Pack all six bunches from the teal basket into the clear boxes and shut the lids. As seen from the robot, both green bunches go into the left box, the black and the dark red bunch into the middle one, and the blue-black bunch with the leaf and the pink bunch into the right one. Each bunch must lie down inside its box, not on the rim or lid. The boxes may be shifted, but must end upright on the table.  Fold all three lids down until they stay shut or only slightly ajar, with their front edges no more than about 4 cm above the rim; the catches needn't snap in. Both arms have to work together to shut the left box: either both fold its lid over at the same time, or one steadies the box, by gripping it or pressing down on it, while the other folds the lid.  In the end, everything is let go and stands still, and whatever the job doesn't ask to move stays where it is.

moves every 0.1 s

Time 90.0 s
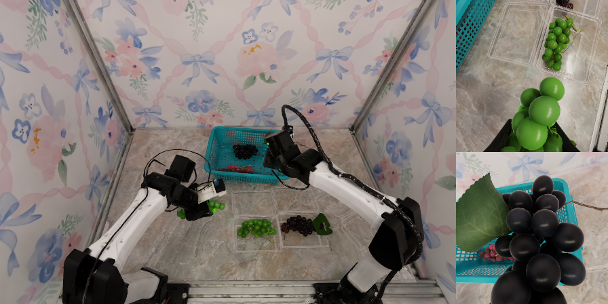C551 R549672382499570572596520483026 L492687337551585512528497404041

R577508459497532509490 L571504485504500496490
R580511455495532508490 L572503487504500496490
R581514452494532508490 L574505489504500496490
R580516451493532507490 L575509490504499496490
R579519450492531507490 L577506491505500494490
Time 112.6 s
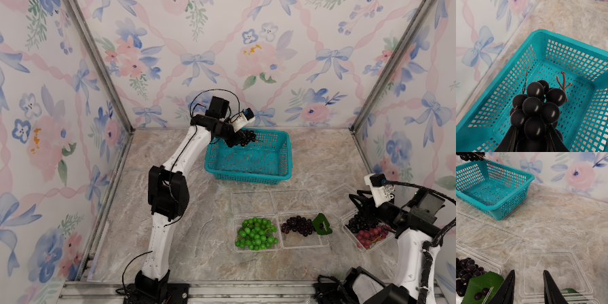C551 R608675348464551578590496544029 L520677413562567540544512411027

R473473523464497488500
R476499540459502484500
R492531545454508480500
R510543543453512475500
R527550530457511472500
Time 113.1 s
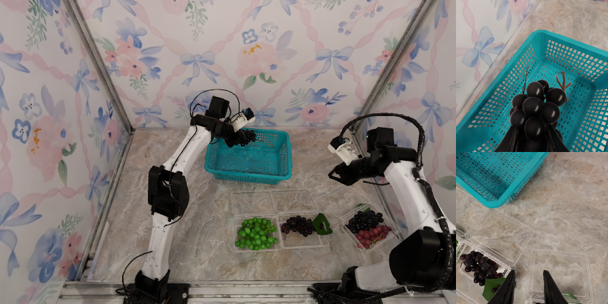C551 R597678368473589536586505552029 L520677413562567541544513411027

R535548520460508472500
R541549503464505475500
R544548491467503478500
R533528485478501485500
R520508488488500490500
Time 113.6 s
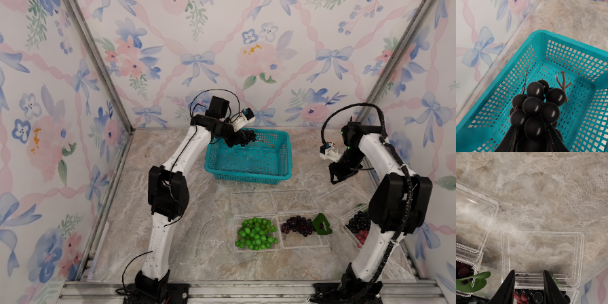C551 R608697372498600497589503546029 L520677413562567541544513411027

R512494494496500494500
R507492498500499497500
R505494499
R504495499
R503495499
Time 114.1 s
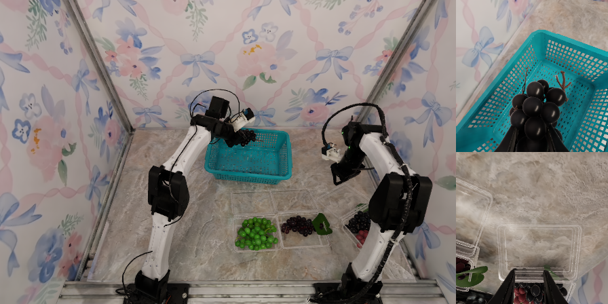C551 R611697371501600494589501545029 L520677413562567541544513411027

R502496500
R501497500
R500498501
R500498501
R500498501
